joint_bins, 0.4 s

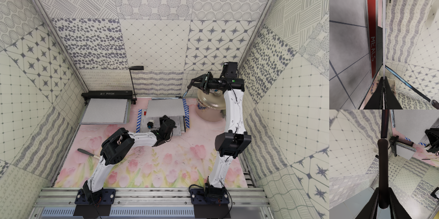R joints -7 115 137 -63 -59 109, 476 -218 399, 49 80 -33, -80 27 -53, 22. L joints -52 130 84 23 -50 -111, 453 -66 113, 96 1 -26, 26 8 96, 2. Camera -121 -52 888, 64 -1 -77, 0 -100 1

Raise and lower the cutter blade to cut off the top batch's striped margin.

128 128 128 128 128 128 49 128 128 128 128 129 127 0
